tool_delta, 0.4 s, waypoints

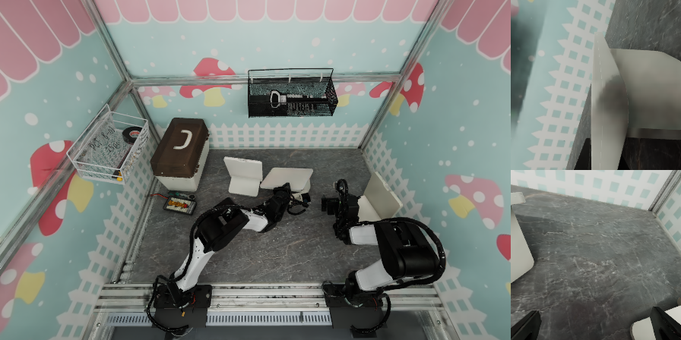R 359 810 504, 13 42 90, 98 -21 -4, 94. L 147 792 546, 38 23 90, 28 90 -34, 12. Camera 883, 0 78 63, 100 0 0

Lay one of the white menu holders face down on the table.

R500500500 L525475492503502498488
